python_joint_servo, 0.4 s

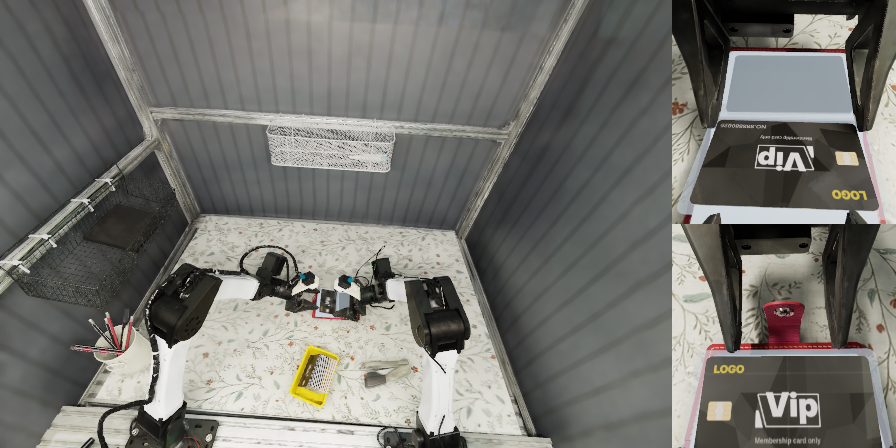R joints 12 122 67 -13 -59 -65, 371 -76 25, 1 88 -48, 100 0 1, 84. L joints -24 122 68 4 52 45, 372 -1 31, 3 -87 -48, -100 -3 0, 55. Camera -78 -69 843, 70 1 -71, 5 -100 3
right.servo_j([0.209, 2.129, 1.174, -0.221, -1.026, -1.139])
right.gripper.move(0.084)
left.servo_j([-0.411, 2.135, 1.178, 0.068, 0.910, 0.782])
left.gripper.move(0.055)

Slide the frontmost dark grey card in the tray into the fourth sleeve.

right.servo_j([0.212, 2.133, 1.179, -0.230, -1.042, -1.155])
right.gripper.move(0.082)
left.servo_j([-0.424, 2.154, 1.197, 0.055, 0.894, 0.788])
left.gripper.move(0.056)
